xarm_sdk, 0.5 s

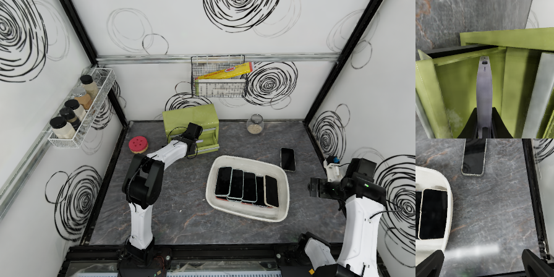R 196 -382 194, 48 -6 -87, -13 -99 0, 93. L 496 170 98, 65 20 -73, 72 15 68, 11. Camera -126 64 887, 64 -1 -77, -2 -100 0
right.set_servo_cartesian([196.0, -381.9, 194.0, 179.9, -29.3, -7.4])
right.set_gripper_position(842)
left.set_servo_cartesian([496.0, 169.7, 98.4, 137.0, -2.6, 104.2])
left.set_gripper_position(104)

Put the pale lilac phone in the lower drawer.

right.set_servo_cartesian([196.0, -381.9, 193.9, 180.0, -29.2, -7.4])
right.set_gripper_position(849)
left.set_servo_cartesian([515.4, 166.7, 87.6, 135.8, -0.5, 103.1])
left.set_gripper_position(0)
